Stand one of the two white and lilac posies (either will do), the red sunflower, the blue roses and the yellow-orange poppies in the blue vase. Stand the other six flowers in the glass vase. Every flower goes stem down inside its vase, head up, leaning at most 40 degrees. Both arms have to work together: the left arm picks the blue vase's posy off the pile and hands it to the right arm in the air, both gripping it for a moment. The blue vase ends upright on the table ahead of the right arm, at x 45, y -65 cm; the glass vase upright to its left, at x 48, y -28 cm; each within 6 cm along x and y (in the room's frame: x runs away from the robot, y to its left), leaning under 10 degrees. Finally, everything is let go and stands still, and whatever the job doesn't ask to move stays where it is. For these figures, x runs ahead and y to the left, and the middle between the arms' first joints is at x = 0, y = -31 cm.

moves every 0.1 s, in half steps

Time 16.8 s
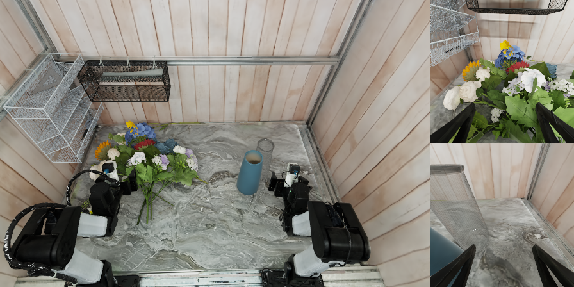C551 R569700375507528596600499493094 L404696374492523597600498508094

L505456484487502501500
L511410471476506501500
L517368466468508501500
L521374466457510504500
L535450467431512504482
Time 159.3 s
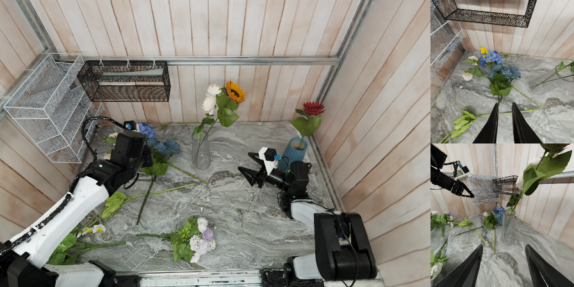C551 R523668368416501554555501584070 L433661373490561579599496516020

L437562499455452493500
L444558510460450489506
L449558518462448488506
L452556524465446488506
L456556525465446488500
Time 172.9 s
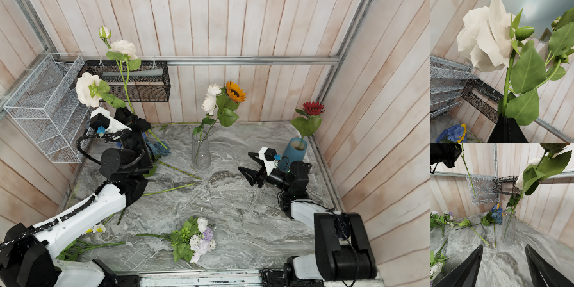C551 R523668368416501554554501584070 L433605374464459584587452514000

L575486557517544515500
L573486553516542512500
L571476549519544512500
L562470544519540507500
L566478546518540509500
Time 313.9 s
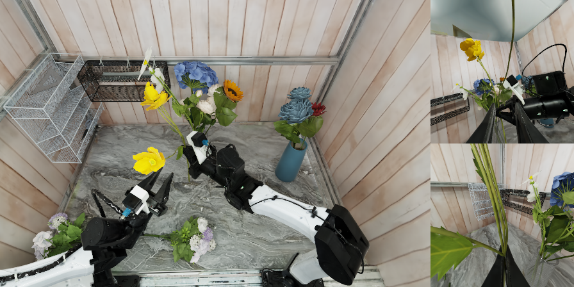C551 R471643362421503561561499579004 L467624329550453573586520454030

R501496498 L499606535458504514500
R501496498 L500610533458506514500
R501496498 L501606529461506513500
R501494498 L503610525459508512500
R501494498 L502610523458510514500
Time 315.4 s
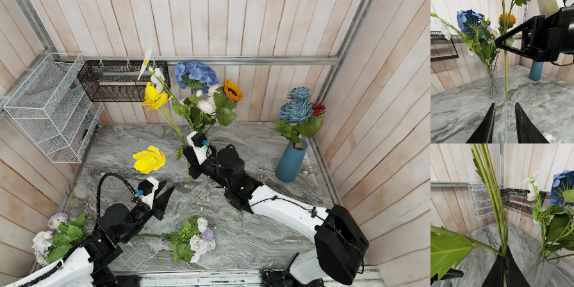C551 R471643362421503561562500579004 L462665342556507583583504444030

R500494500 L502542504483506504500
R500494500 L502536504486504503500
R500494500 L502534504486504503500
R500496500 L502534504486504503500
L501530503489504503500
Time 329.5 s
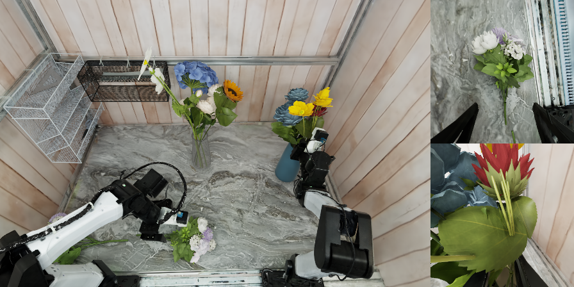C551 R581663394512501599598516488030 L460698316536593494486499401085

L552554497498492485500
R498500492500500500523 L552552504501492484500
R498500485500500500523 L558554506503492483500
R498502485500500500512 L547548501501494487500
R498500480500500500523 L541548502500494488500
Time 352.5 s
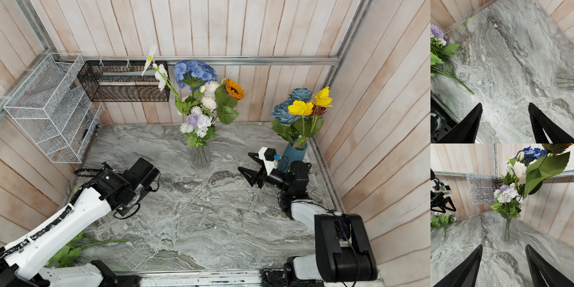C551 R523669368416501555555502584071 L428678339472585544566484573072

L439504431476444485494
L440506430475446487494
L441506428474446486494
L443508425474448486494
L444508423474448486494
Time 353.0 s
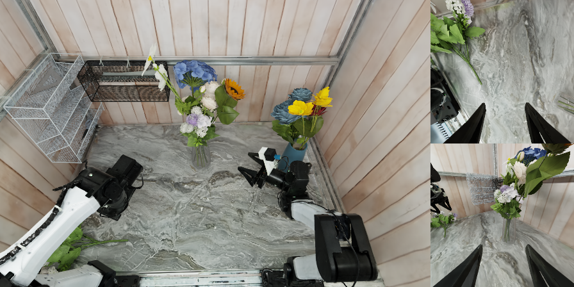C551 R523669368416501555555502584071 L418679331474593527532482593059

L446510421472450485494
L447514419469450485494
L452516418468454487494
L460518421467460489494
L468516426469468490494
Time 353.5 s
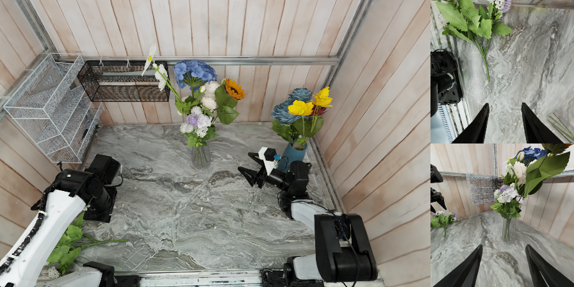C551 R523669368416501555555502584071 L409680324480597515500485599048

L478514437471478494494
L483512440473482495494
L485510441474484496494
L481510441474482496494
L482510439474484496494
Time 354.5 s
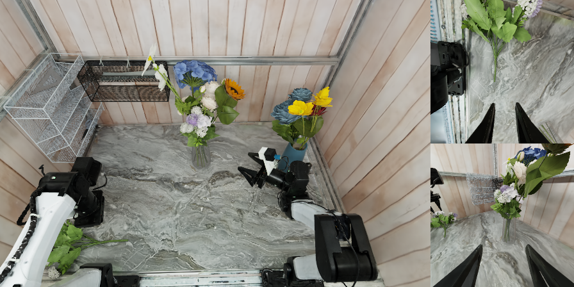C551 R523669368416501555555502584071 L404682319486599507480491598031

L496506453477498500500
L496506453477498500500
L496506453477500500500
L499504457478500501500
L499504464481500500500
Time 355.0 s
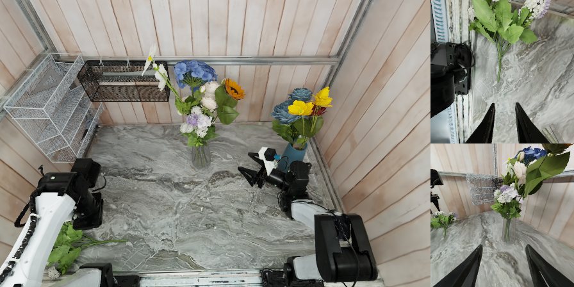C551 R523669368416501555555502584071 L404682316487599502479496598031

L500502474486500500500
L499502483490500501500
L499502490
hold
hold
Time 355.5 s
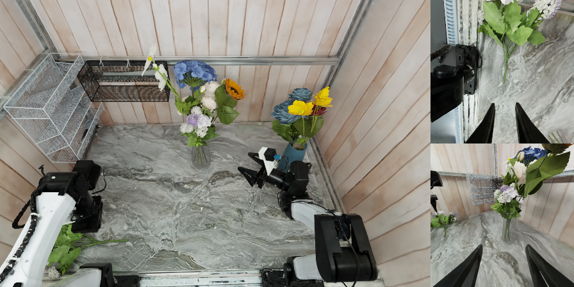C551 R523669368416501555555502584071 L404682313487599496479501598031

hold
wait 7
L500530504502502501506
L501560506502504501506
L504582509503506499500
L503556518509506501500
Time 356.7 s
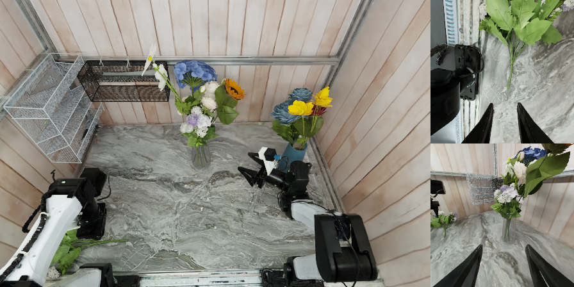C551 R523669368416501555555502584071 L404691310487599490480507598036

L505554527514508500500
L505560529516508501500
L505578522512510500500
L504558524512508500500
L501558529514506500500
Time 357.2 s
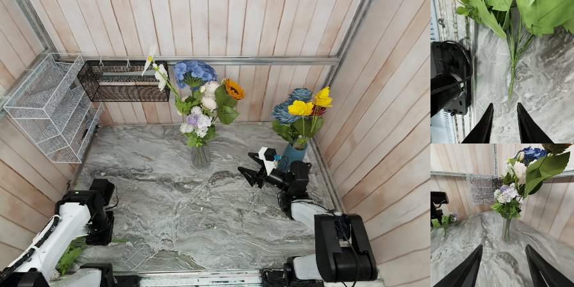C551 R523669368416501555555502584071 L405706310487599492484506598036

L500560531513506501500
L499556525509506501500
L497548524509504501500
L495540527512504500500
L495536523512504500500
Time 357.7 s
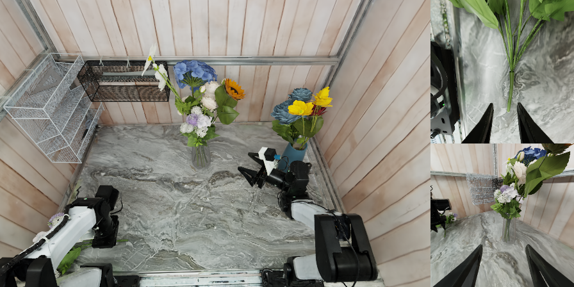C551 R523669368416501555555502584071 L405716311487599493486505599036

L494524520509502501500
L494518520509502501500
L494516517507500500500
L494520513
L494518510
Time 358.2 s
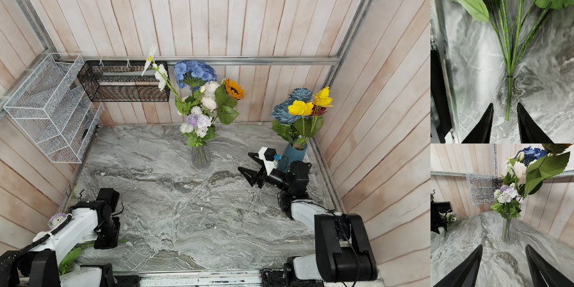C551 R523669368416501555555502584071 L404721312487599495487503599036

L495518511
L495518511
L495514511
L495508511
L497502512
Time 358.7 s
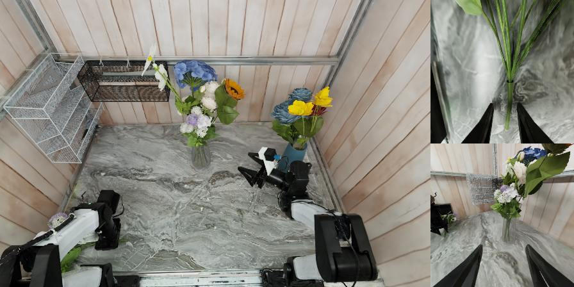C551 R523669368416501555555502584071 L404724312487599496487503599036

L496502510
L497502508
L497500508
L499500506
L498500503
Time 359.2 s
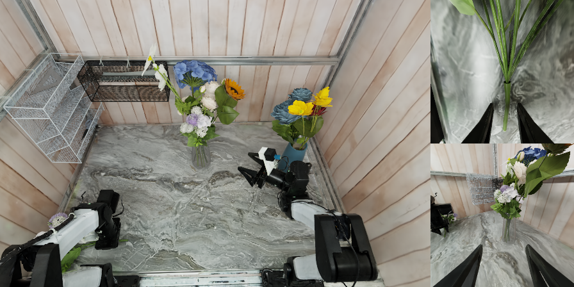C551 R523669368416501555555502584071 L404725313487599497487501599036

hold
hold
hold
hold
L500498500500500500464
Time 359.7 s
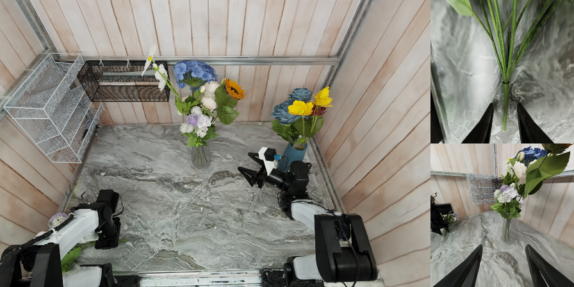C551 R523669368416501555555502584071 L404725313487599497487501599025

L500498500500500500464
L500498500500500500486
L500498500500500500495
L500498500500500500495
L500500500500500500495
L507466507
L512432515
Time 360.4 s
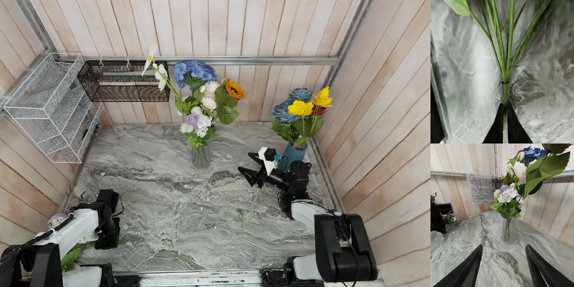C551 R523669368416501555555502584071 L404723314487599497487502599006

L518402523
L521390523
L524394508
L524396496492496502495
L515430488490496501495
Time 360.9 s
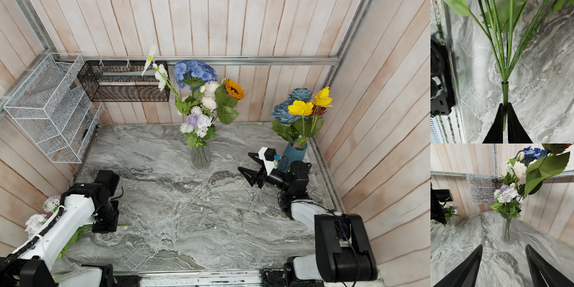C551 R523669368416501555555502584071 L408703321487599502489497599006

L508462484490496501495
L500490477490496501495
L501496484493496500495
L503496492
L502496497
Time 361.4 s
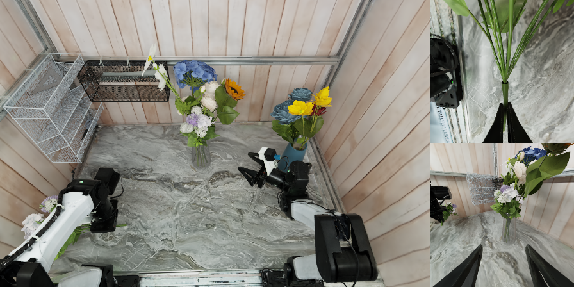C551 R523669368416501555555502584071 L408700319487599498488501599006

L503496499
L502496501
L502496504
L502498504
hold
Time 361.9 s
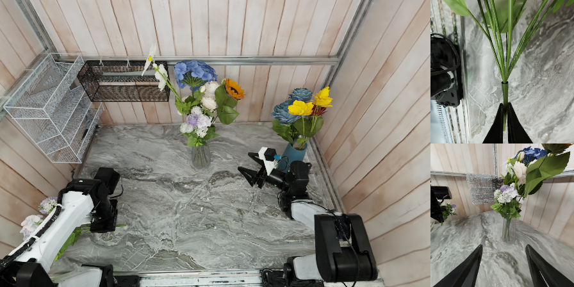C551 R523669368416501555555502584071 L408700319486599497486501599006

hold
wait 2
R486480484499490497500 L511496505509508501495
R471458468499480494500 L522494509515516502495
R458438455498472492500 L528490513522522502495
R467448465500478493500 L517494511520514503495
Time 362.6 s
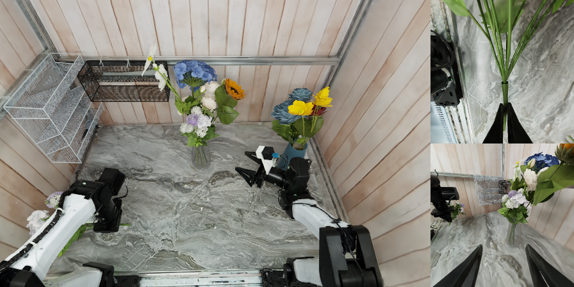C551 R519663365413502549549499587071 L412698320487599503494497600006

R467460463494478491500 L513496510520514503495
R464472459485476490500 L515500510520516506495
R457456452486470489500 L522500514523520505495
R469460462489476491500 L513500513520514506495
R470464458489476491500 L514498516521514504495
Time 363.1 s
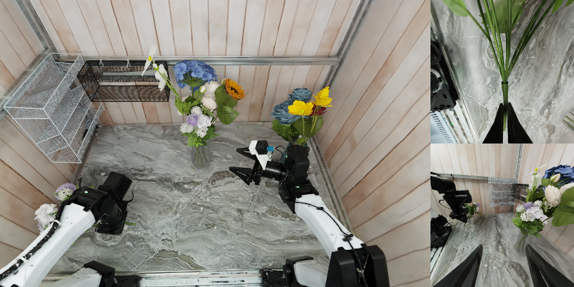C551 R512651357406506534534496594071 L417696321488598516507485599006

R466470453486474489500 L515498517523516505495
R457456445487470487500 L523496519527520505495
R469460455489476491500 L514498518523514505495
R471460451489476491500 L513498520524514503495
R469464448486474489500 L517496522526514504495
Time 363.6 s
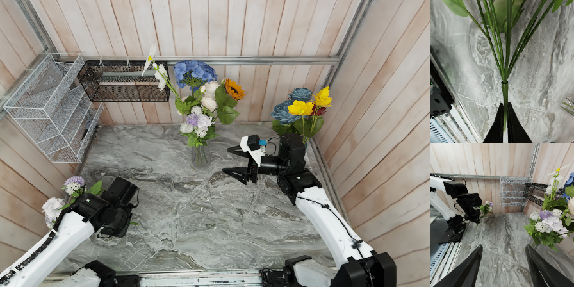C551 R505642350403513520519497598071 L422695322489596528519475595006

R461452442487470487500 L523494524528518504495
R471466456489476491500 L518494521524514503495
R486498473486486492500 L522492525528518504495
R498520485483492494500 L530488528536524503496
R500518493486494496500 L541484533542532505496
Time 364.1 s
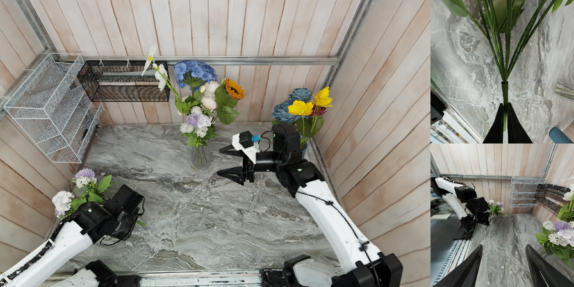C551 R500636344402517509509498600071 L428694323494591541534463587006

R500508496489496498500 L545480538546534503496
R500504496493496500500 L547478541547534504496
R499502494493496500500 L549476542549536505496
L551472543550536503496
L551468543551536501496
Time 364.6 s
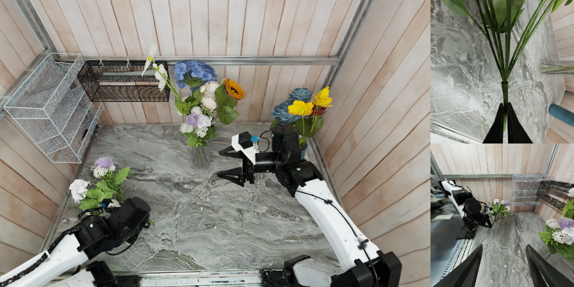C551 R500637343402518507507501600071 L437692326505580560554447566006

R501496498 L551466543551536501496
R501494498 L552464542554538501496
R500496500 L552462542554538501496
L552458542555538499496
L550454541555538499496
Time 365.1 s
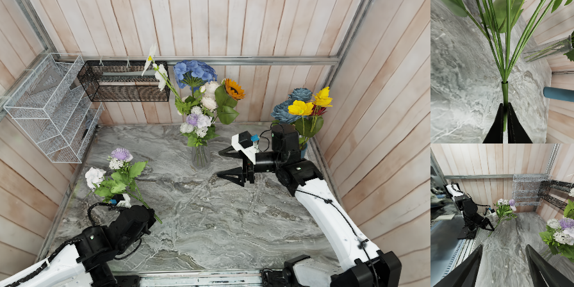C551 R500637343402518506507502600071 L444691330520565573568437538006

L551452539556540497496
L552448535554542496496
L556446531555546494496
L556442531555546494496
L557440529556546493496
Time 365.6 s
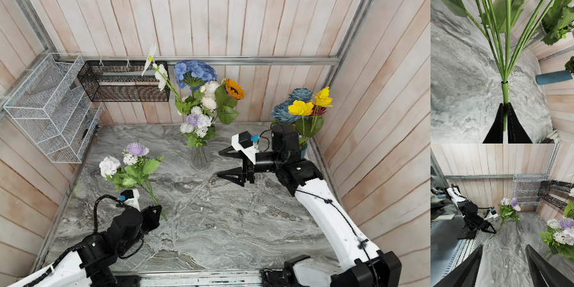C551 R500637343402518506507502600071 L451691334536550579576435506006

L560436525559548492496
L558430524560548490496
L557428522562550492496
L558426520563550490496
L559420515566552489496
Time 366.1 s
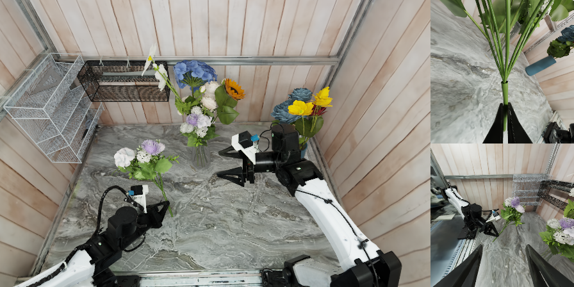C551 R500637343402518506507502600071 L457690338555536575575438476006

L561414512567554488496
L559406511570554487496
L557404507572554486496
L557400503575554486496
L555400499576554484496
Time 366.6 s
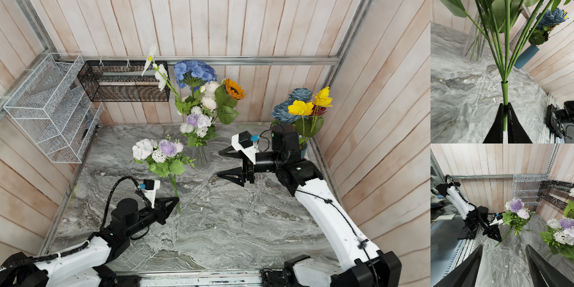C551 R500637343402518506507502600071 L466691342574525563564445447006

L553396498578554485496
L551388501581552484496
L553378502583552484496
L551382501583552484496
L544394497578550485496
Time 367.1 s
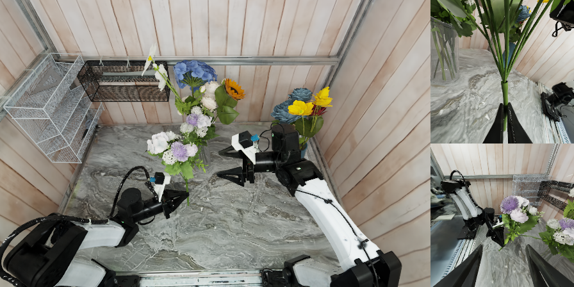C551 R500636343402518506507502600071 L475685345590510543543458420006

L536408492572544486496
L527420486564538488496
L516430482556528490496
L511436486550524491496
L509442489547522492496
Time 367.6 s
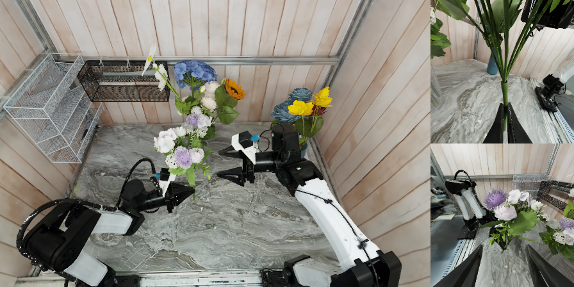C551 R500636343402518506507502600071 L481680345596501527526473407006

L510448495546522491496
L511452493546522491496
L510454492543520492496
L504454490539514491496
L497456489534510491496
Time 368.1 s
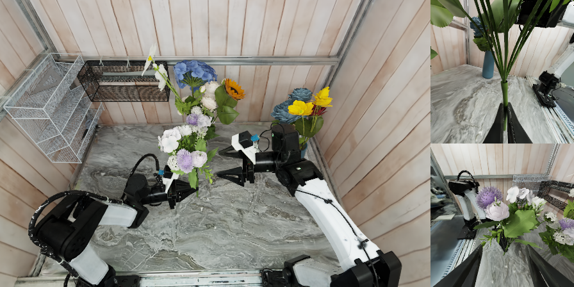C551 R500636343402518506507502600071 L484678346598498517517481403006

L495462490530506493496
L494464491529504492496
L494466494528502494496
L493466496526502493496
L494468494523502493496
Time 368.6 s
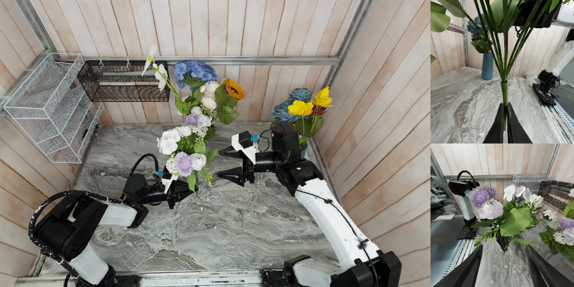C551 R500636343402518506507502600071 L483676345599496516515486402006

L496470495520502494496
L498476496516502493496
L499480497510500495496
L500486500507500497496
L499496502
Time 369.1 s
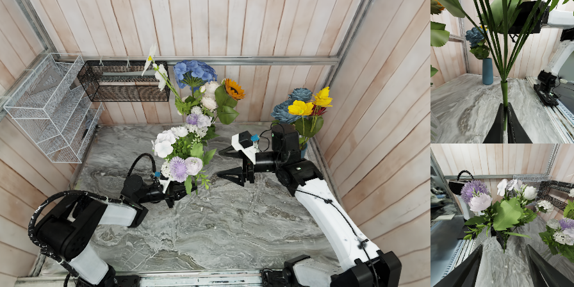C551 R500636343402518506507502600071 L483673345599492514514494401006

hold
hold
hold
hold
R472508506500500500515
R443514512500500500515
